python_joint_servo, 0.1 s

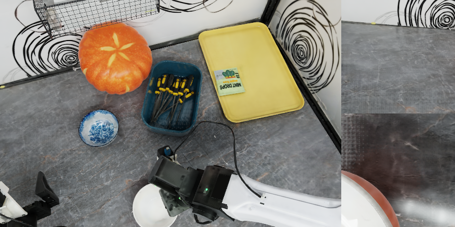R joints 48 96 60 -36 -2 40, 235 -38 70, 18 24 -95, 16 -96 -21, 5. L joints -2 89 12 63 -5 -4, 366 305 119, 97 5 -23, 6 -100 5, 88. Camera 148 -3 754, 41 -13 -90, -31 -95 0
right.servo_j([0.835, 1.683, 1.049, -0.635, -0.027, 0.693])
right.gripper.move(0.005)
left.servo_j([-0.034, 1.552, 0.207, 1.108, -0.086, -0.070])
left.gripper.move(0.088)

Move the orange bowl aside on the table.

right.servo_j([0.838, 1.655, 1.071, -0.624, -0.029, 0.697])
right.gripper.move(0.000)
